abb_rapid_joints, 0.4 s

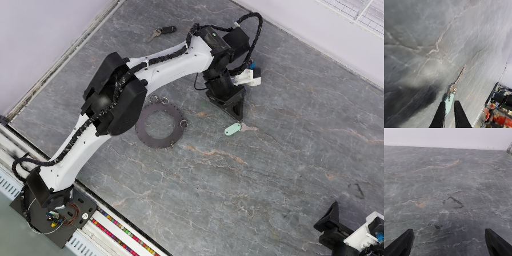R joints -4 89 20 42 -7 -4, 374 -311 62, 89 6 -45, 7 -100 1, 90. L joints -17 145 122 -64 45 -4, 439 53 28, -19 -68 -70, -16 -69 71, 10. Camera 169 7 769, 22 16 -96, 58 -81 0
T_ROB_R: MoveAbsJ [-4.2,88.6,20.0,41.6,-7.1,-4.0], vmax, fine, tool0;
T_ROB_R: g_MoveTo 90.0;
T_ROB_L: MoveAbsJ [-16.8,145.3,122.0,-64.3,45.3,-3.6], vmax, fine, tool0;
T_ROB_L: g_MoveTo 10.3;

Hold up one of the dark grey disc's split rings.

T_ROB_L: MoveAbsJ [-17.0,145.4,122.2,-63.6,45.1,-5.0], vmax, fine, tool0;
T_ROB_L: g_MoveTo 10.4;
